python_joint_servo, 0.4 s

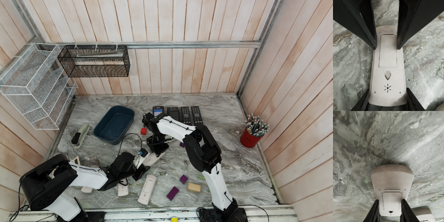R joints 40 124 97 -62 -12 89, 295 -13 36, -14 16 -98, -75 -66 -1, 32. L joints -47 92 23 30 1 0, 243 42 16, 51 -58 -64, -75 -66 0, 48. Camera -138 -68 891, 64 -1 -77, -2 -100 -1
right.servo_j([0.698, 2.163, 1.687, -1.088, -0.205, 1.545])
right.gripper.move(0.032)
left.servo_j([-0.812, 1.605, 0.398, 0.518, 0.013, 0.008])
left.gripper.move(0.048)

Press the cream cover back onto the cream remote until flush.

right.servo_j([0.694, 2.107, 1.707, -1.171, -0.198, 1.541])
left.gripper.move(0.041)
